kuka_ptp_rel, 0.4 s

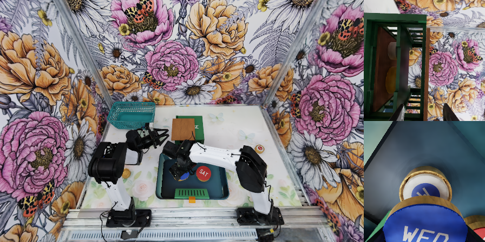R joints 61 117 93 -60 0 20, 196 55 82, 5 9 -100, 65 -76 -3, 79. L joints -3 106 34 69 60 -90, 378 137 168, 46 -89 -2, 2 -1 100, 42. Camera -133 47 886, 64 1 -77, -1 -100 -2

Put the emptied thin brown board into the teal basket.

R: PTP_REL {A1 0.03, A2 2.17, A3 -0.40, A4 2.68, A5 -0.01, A6 0.06}
R: GRIP(68.6)
L: PTP_REL {A1 -2.58, A2 2.46, A3 2.41, A4 0.59, A5 -2.22, A6 -0.32}
L: GRIP(42.3)
